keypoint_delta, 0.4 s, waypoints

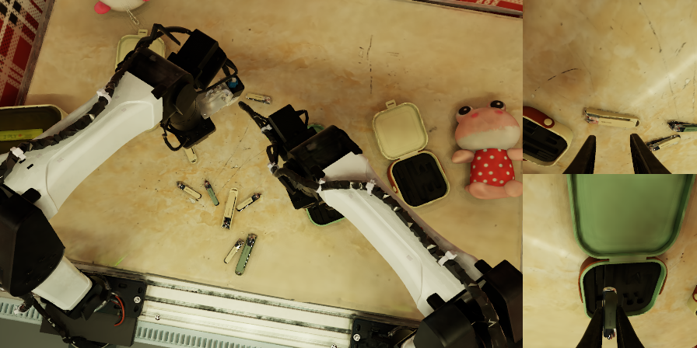R 106 681 97, 17 99 -1, 91 -15 38, 11. L -134 669 217, -2 100 6, 56 6 -82, 31. Camera 750, 0 98 18, 100 0 0

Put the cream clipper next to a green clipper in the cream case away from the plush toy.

R550518486530497525510495515 L597501562474501512538495520
